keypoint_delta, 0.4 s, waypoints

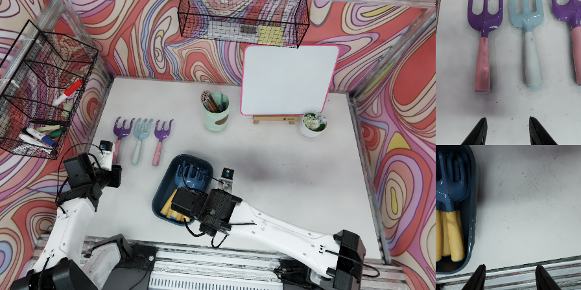R 19 696 119, 9 96 27, 96 -1 -27, 48. L -351 768 271, -1 78 63, 99 9 -10, 43. Camera 857, 2 90 43, 100 -2 0

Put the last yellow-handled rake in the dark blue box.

R503500501492499502501501501 L500500500505500499496500501
